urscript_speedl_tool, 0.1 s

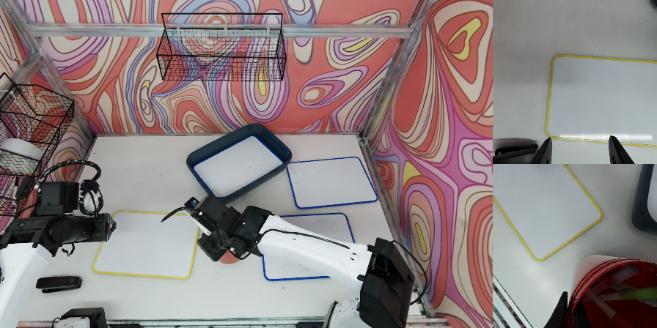R -94 706 324, -40 86 33, 64 1 77, 7. L -386 696 355, -1 87 49, 100 0 2, 52. Camera 868, 0 77 63, 100 0 0

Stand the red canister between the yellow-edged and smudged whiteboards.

speedl(in_tool([-0.033, 0.000, 0.051, 0.00, 0.00, 0.00]), a=5) # right
rq_move(255) # right
speedl(in_tool([0.000, 0.000, 0.000, 0.00, 0.00, 0.00]), a=5) # left
rq_move(119) # left
